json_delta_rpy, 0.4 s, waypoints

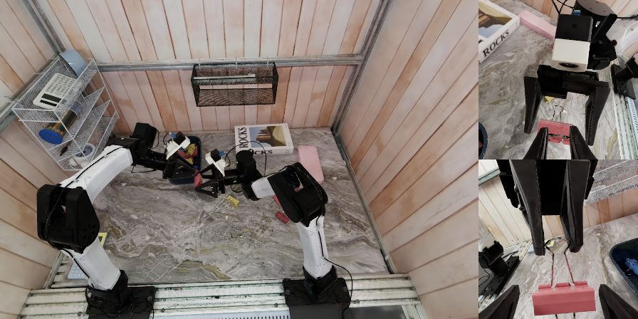R 337 66 160, -9 100 -4, 94 7 -35, 80. L 353 87 212, 2 -87 -49, -90 -23 37, 20. Camera -142 -72 857, 64 -1 -77, -4 -100 -2

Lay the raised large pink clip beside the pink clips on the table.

{"right": {"position": {"x": 3.7, "y": 1.2, "z": 0.5}, "rotation": {"roll": 0.1, "pitch": -0.6, "yaw": -1.0}, "grip": 0.48}, "left": {"position": {"x": 0.0, "y": 0.0, "z": 0.2}, "grip": 0.09}}
